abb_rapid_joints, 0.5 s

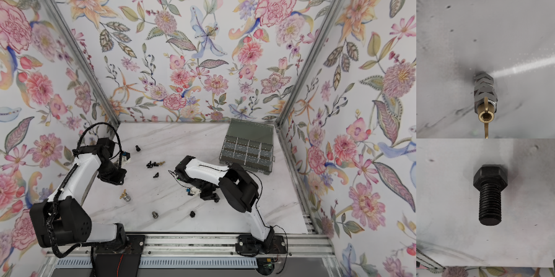R joints 55 120 90 -92 20 -29, 202 -115 95, -2 -60 -80, 100 -3 -1, 56. L joints 8 80 66 -75 0 23, 228 336 148, 2 0 -100, -26 -96 -1, 19. Camera -135 -69 899, 64 0 -77, 0 -100 0
T_ROB_R: MoveAbsJ [55.0,119.5,90.4,-92.2,19.7,-28.7], vmax, fine, tool0;
T_ROB_R: g_MoveTo 55.7;
T_ROB_L: MoveAbsJ [8.1,80.1,65.9,-74.6,0.2,23.5], vmax, fine, tool0;
T_ROB_L: g_MoveTo 19.1;

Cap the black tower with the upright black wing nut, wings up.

T_ROB_R: MoveAbsJ [54.9,119.6,90.5,-93.2,19.7,-28.8], vmax, fine, tool0;
T_ROB_R: g_MoveTo 56.0;
T_ROB_L: MoveAbsJ [8.2,80.1,67.0,-77.4,0.5,23.6], vmax, fine, tool0;
T_ROB_L: g_MoveTo 19.6;
